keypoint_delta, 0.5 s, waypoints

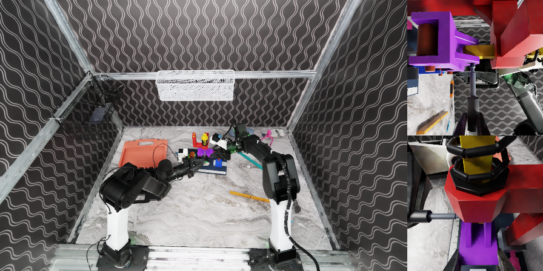R 30 744 532, -85 51 11, 13 0 99, 36. L -26 727 463, 91 -1 42, 0 -100 -2, 11. Camera 870, -2 75 66, 100 3 0

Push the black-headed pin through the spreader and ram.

R500500500505499534495499463 L499500512497511504497489504
